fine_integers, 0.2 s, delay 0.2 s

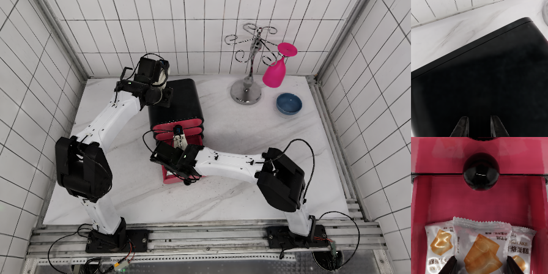R 274 87 86, 57 8 -82, 17 -99 1, 43. L 469 150 200, 60 -19 -78, -31 -95 0, 22. Camera -109 22 884, 50 -2 -86, -3 -100 1
27430,8656,8645,-29475,-2515,-9409,4262,46945,14972,20048,28338,-4481,10060,2222

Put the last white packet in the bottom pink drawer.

27166,8629,6900,-29477,-2547,-9364,4110,46384,14952,17798,28669,-4629,9150,2168
